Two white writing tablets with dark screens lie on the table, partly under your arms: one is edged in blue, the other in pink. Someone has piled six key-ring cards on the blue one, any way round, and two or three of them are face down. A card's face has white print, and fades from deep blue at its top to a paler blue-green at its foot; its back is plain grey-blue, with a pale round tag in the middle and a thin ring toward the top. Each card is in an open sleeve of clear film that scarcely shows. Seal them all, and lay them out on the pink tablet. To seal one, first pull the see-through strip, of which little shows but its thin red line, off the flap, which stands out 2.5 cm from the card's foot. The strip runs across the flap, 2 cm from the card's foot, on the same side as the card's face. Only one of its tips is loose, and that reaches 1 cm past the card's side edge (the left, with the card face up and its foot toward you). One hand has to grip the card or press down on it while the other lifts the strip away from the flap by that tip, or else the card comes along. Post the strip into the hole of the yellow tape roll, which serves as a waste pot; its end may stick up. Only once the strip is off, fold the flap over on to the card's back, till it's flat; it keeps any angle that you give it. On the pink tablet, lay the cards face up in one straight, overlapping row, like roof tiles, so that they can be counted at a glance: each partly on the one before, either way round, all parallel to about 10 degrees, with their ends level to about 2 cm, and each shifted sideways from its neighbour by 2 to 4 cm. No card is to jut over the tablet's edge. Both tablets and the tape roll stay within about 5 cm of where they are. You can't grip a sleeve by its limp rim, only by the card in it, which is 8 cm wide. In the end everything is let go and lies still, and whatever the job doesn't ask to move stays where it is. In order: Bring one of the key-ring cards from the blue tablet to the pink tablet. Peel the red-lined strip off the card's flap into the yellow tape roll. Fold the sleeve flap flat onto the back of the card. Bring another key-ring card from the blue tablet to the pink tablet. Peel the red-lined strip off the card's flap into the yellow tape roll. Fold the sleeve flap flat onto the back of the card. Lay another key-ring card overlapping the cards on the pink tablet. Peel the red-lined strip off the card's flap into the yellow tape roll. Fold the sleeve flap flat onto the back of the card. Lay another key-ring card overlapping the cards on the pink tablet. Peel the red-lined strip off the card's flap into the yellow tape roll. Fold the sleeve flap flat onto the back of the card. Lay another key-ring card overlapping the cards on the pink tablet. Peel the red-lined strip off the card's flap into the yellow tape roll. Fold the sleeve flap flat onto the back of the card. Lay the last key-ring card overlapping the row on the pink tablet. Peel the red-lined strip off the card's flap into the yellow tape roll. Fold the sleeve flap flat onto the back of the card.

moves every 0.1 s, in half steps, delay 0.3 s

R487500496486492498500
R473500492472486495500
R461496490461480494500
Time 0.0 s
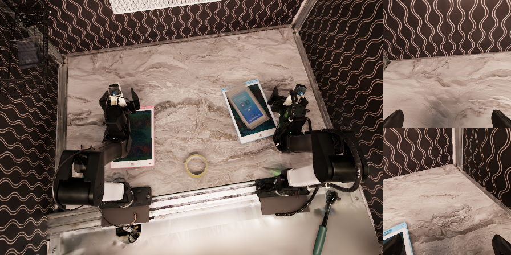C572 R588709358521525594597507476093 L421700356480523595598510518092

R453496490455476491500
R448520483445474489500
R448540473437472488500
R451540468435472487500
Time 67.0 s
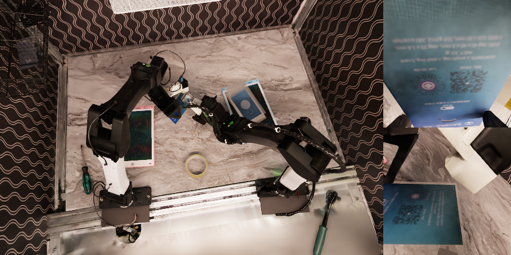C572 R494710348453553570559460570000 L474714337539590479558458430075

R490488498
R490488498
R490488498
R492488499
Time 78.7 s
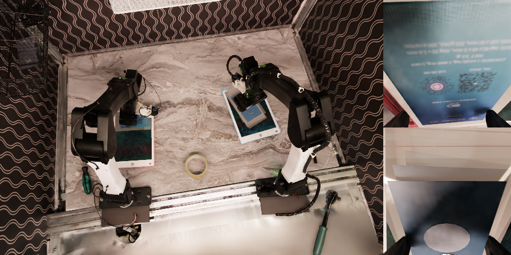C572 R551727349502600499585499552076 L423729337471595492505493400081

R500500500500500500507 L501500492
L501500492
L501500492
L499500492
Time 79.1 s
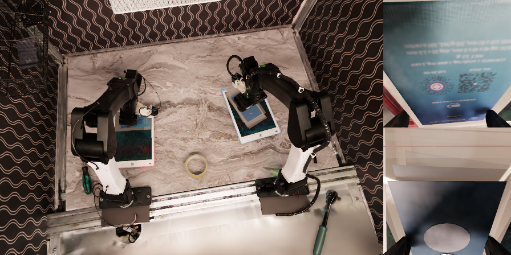C572 R551727349502600499585499552076 L423729337471595492505493400081

L501500492
L501500494
L501500494
L501500494
L501500494
L501500494
L501500494
L501500494
L501500494
R500478500 L499492494496500499511
R500454500 L499486494496500499511
R492424499505506509500 L500468498498500500507
R482394501509510518500 L501452504
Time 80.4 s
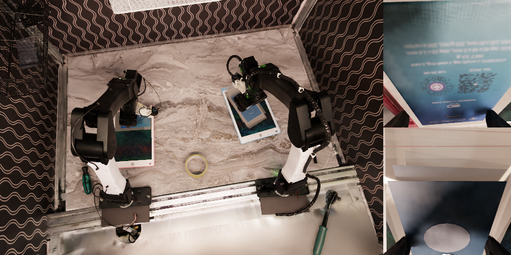C572 R551727349502600499585499552076 L423729337471595492505493400083

R468396499517518531500 L508436513513492494500
R458406497522524540500 L515422531528482488500
R450426496523528546500 L524426538540472480500
R448444496522530550500 L530436541544462477500
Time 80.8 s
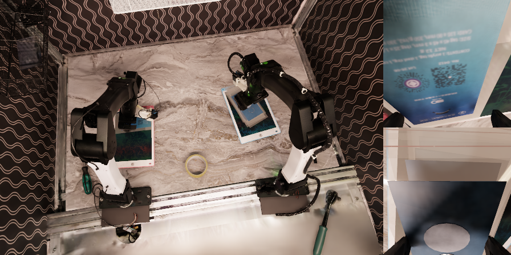C572 R550721348499600499586501551076 L423727332472595484506485401091

R443450501522530552500 L532450542545458473500
R440444510526530555500 L530462537545456473500
R435436516527528557500 L532466540547454471500
R432432517527526561500 L533464548549454472500
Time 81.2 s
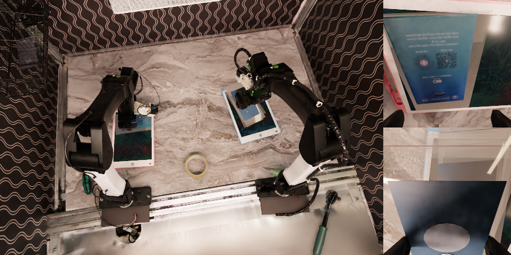C572 R546713345482598508590513541076 L427718331483598490516492402091

R430430517524520563500 L533460556553452470500
R431426515524516565500 L533460560553452470500
R429424515522514566500 L533458560552452468500
R429420515521512568500 L534454564552452468500
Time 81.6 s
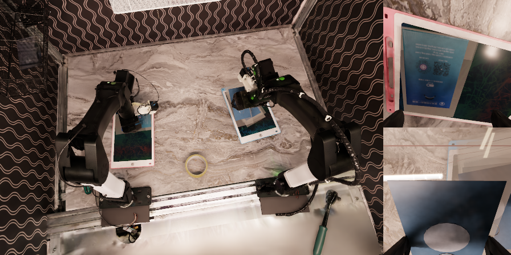C572 R539710344463591519590530531076 L432716329497600498534499406091

R429416515521508568500 L536450565549454463500
R429410515521504570500 L538446565547456459500
R425406512519498570500 L540444563544458454500
R423402510519494570500 L540442563542460452500
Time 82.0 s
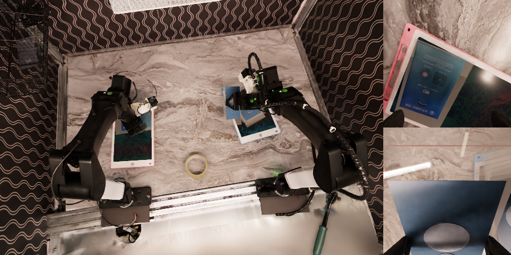C572 R532706343443577528582552525076 L437713328509599511554504416091

R424398506517488570500 L540440563540462452500
R425394502517482570500 L542436564541464450500
R421392497517476568500 L542434564541466450500
R420398493516472565500 L542430564541466448500
